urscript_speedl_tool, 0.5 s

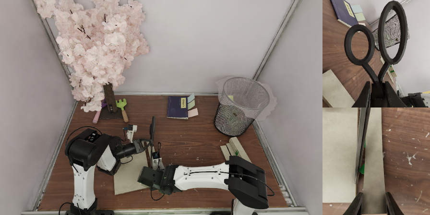R 7 840 315, -11 87 48, 97 -1 24, 32. L -38 802 478, 89 8 44, 28 -87 -41, 22. Camera 888, 2 75 66, 100 -2 0

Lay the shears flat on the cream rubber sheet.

speedl(in_tool([0.000, 0.000, 0.000, 0.00, 0.00, 0.00]), a=5) # right
rq_move(255) # right
speedl(in_tool([-0.004, 0.002, 0.002, -0.01, -0.01, -0.01]), a=5) # left
rq_move(255) # left
